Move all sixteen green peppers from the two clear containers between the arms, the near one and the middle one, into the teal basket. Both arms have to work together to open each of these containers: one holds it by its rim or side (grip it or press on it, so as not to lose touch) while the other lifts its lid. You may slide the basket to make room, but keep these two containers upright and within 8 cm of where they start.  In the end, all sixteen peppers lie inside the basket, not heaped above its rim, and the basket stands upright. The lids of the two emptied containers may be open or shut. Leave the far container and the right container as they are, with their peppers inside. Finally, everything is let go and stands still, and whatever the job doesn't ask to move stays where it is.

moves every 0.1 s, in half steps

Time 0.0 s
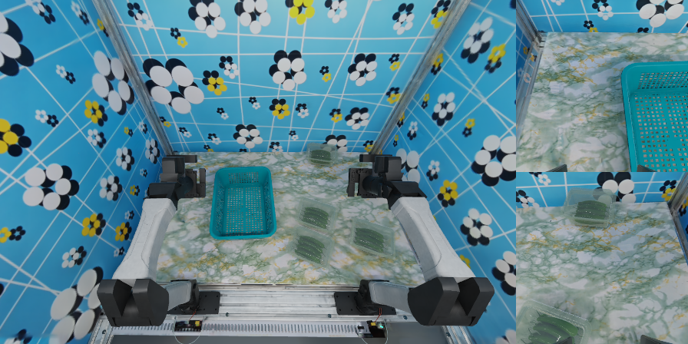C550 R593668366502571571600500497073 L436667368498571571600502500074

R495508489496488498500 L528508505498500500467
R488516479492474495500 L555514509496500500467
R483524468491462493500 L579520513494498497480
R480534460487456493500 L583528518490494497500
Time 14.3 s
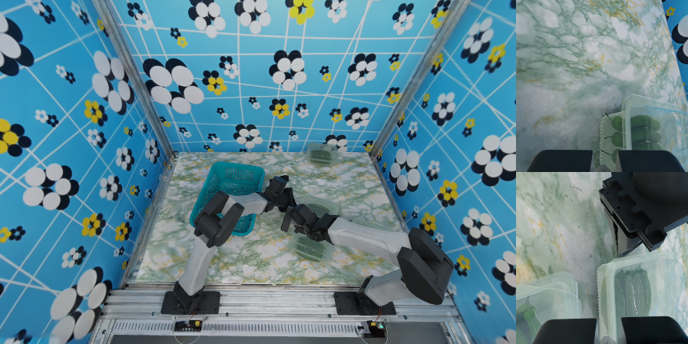C550 R557704352507580560531442575000 L544715373573560531568431474000

R514474497519498492500 L519490508
R520458506523498490500 L517492508
R521444516529500489500 L517492508
R526432527533500489500 L515494509
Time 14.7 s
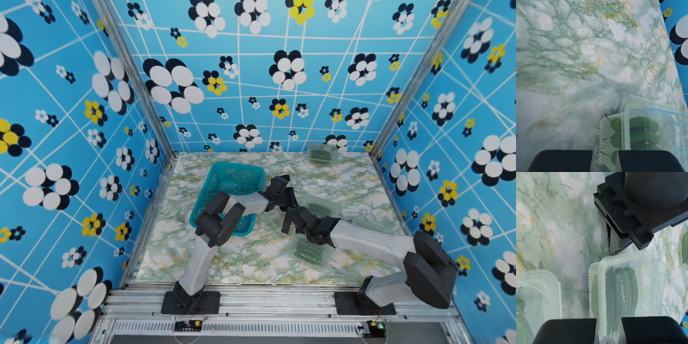C550 R559699352510574567528434569000 L546715374574560531567431473000

R525424532535500487500 L515494509
R523442530533498489500 L513496507
R521462528529498491500 L514496505
R520492524521498494500 L514498505
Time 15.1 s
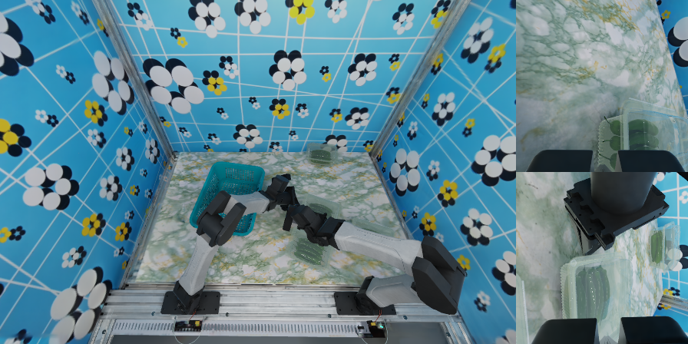C550 R560692356513564576523424560000 L547714375574559532567431472000

R520512522514500495500 L514498505
R518508524504500500500 L512498505
R521502528498502504500 L512500503
R521478534485496511500 L512500501
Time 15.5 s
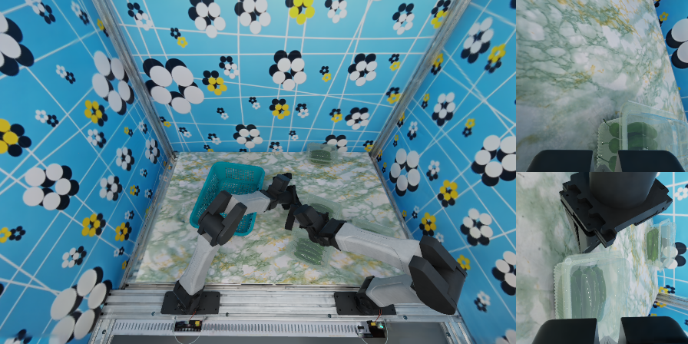C550 R564693358515562577523422559000 L548714376575558532566431472000

R514454540476490520500 L512502501
R509436551467484527500 L510502501
R511432551461480529500 L508502499
R510464525464480521500 L504502498
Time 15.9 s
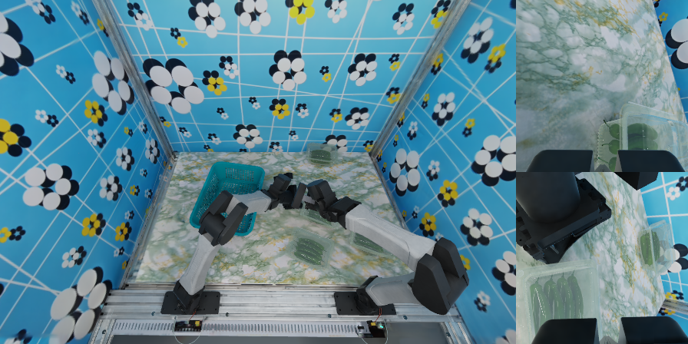C550 R567681370505570572534431564000 L549714377575558532566430472000

R512486519456476518500 L504502496
R514504519446476519500 L506502497
R515508515454480516500 L506502497
R518496526470482515500 L506502497
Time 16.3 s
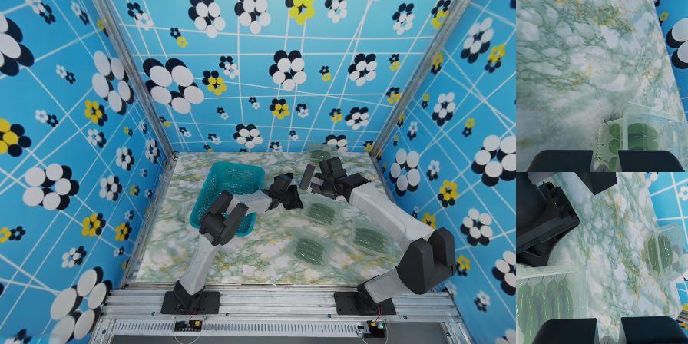C550 R571678378496580559537446576000 L550714377574559532566431472000

R514498523481478514500 L504502496
R516500542487478515500 L504502498
R527498559493482515500 L504502498
R526502561497482516500 L504500498
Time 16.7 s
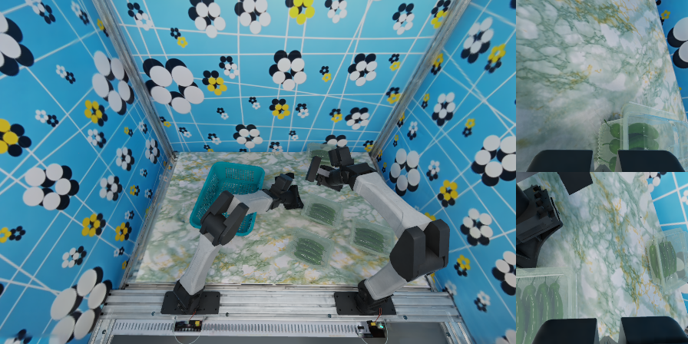C550 R574677384488583555536452580000 L550714376574559532567431473000

R520506562499482516500 L504502498
R517512558501484512500
R515514558503486510500 L504500498
R506506543503488506500
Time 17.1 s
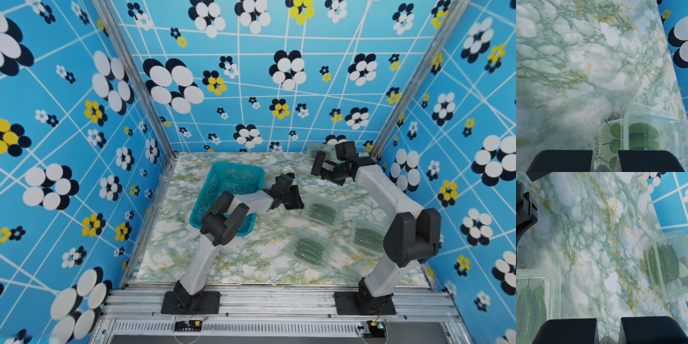C550 R578681393482584552535457583000 L551714376574560531567431473000

R501494530507490507500 L504500498
R488488497499492508500 L483484492
R479490468489492511500 L459466484
R473496443479492512500 L440450476
